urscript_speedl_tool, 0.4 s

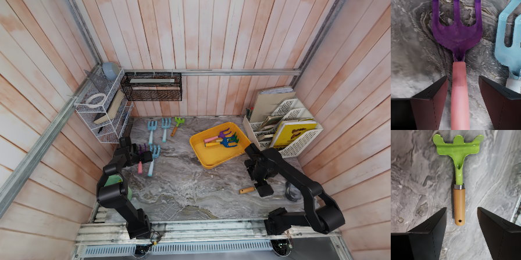R 304 802 305, 6 100 -8, 20 -9 -98, 36. L -335 861 461, 1 93 38, 98 -9 20, 38. Camera 892, 0 77 63, 100 0 0

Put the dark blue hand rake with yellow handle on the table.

speedl(in_tool([0.000, 0.000, 0.000, 0.00, 0.00, 0.00]), a=5) # right
rq_move(146) # right
speedl(in_tool([0.023, 0.012, -0.053, 0.00, 0.00, 0.00]), a=5) # left
rq_move(144) # left
